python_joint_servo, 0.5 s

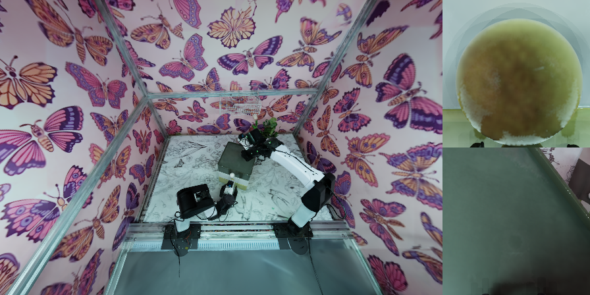R joints 35 99 98 -56 1 0, 364 -60 222, 44 30 -85, 56 -83 0, 31. L joints -67 110 23 62 -42 -16, 245 18 38, 88 -35 -32, -38 -93 -1, 51. Camera -113 69 877, 63 1 -77, -1 -100 -3
right.servo_j([0.604, 1.726, 1.702, -0.986, 0.018, 0.000])
right.gripper.move(0.031)
left.servo_j([-1.168, 1.912, 0.395, 1.078, -0.733, -0.280])
left.gripper.move(0.051)

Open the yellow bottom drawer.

right.servo_j([0.603, 1.738, 1.706, -1.026, 0.016, 0.000])
right.gripper.move(0.030)
left.servo_j([-1.167, 1.912, 0.395, 1.078, -0.733, -0.280])
left.gripper.move(0.045)
